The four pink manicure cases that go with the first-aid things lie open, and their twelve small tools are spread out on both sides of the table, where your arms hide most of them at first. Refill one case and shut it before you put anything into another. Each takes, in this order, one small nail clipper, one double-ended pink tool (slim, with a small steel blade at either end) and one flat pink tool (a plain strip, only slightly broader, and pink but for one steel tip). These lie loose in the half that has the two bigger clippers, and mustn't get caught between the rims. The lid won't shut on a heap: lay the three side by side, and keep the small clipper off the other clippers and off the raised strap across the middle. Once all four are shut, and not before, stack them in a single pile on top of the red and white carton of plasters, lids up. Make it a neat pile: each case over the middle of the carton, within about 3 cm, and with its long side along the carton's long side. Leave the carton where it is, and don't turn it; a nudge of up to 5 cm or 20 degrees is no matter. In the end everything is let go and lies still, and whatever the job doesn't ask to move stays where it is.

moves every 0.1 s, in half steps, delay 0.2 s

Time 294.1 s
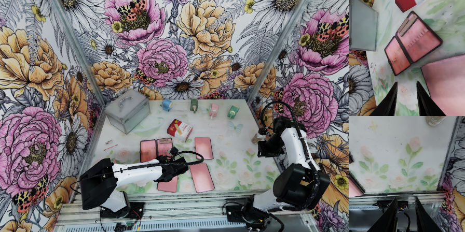C550 R616689338500600500600500497033 L482705337474573563574557464036

L404486602501574491500
L396494594502570493500
L390500590500568494500
L391510579497562490500
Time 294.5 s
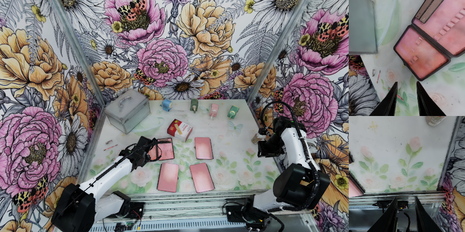C550 R616689338500600500600500497033 L453706352488583555570546446036

L393510580496558487500
L389498592505548484500
L378494599509540482500
L391492591512532486500
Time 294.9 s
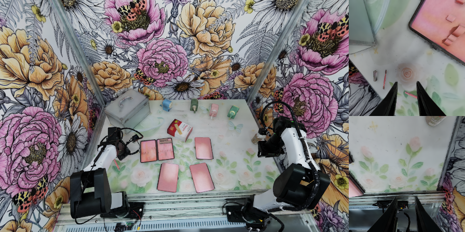C550 R616689338500600500600500497033 L428713360499591542564533431036

L405492585513526489500
L431486572517518495500
L439482566520510496500
L465480547518508498500
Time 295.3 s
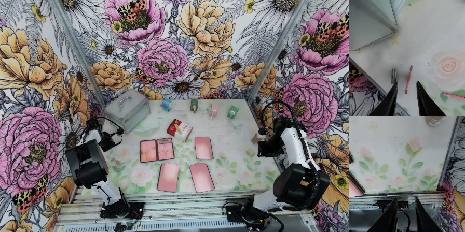C550 R616689338500600500600500497033 L408716371506592538561527426036

L484480535518508496500
L500480525518508496500
L502480525518508496500
L500480525518506496500
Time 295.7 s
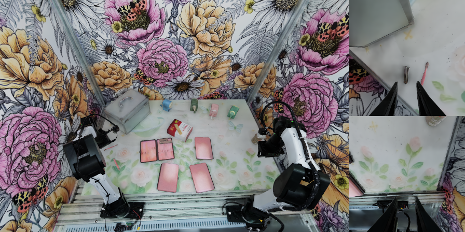C550 R616689338500600500600500497033 L400716376507592539560527425036

L500480525518506496500
L501482523516506497500
L498484520513504500500
L499488515509502501500
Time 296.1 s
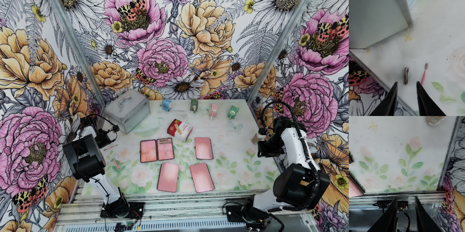C550 R616689338500600500600500497033 L401716376509591541560528425036

L499490509
L497492505
L498494501
L498494501
